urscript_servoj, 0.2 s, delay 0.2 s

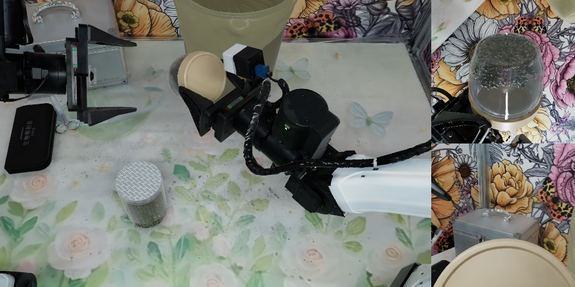R joints 46 84 36 53 1 1, 310 10 279, 71 70 11, 70 -71 0, 82. L joints -3 76 62 -29 66 -93, 303 131 291, 25 -93 -28, 70 -2 71, 94. Camera -120 -3 704, 58 -1 -81, 0 -100 1
servoj([0.7990, 1.4604, 0.6358, 0.9328, 0.0121, 0.0107]) # right
rq_move(34) # right
servoj([-0.0556, 1.3211, 1.0825, -0.5009, 1.1436, -1.6248]) # left
rq_move(0) # left

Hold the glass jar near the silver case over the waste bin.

servoj([0.7968, 1.4651, 0.6362, 0.9244, 0.0049, 0.0065]) # right
rq_move(91) # right
servoj([-0.1326, 1.3628, 1.0492, -0.3246, 1.0836, -1.7333]) # left
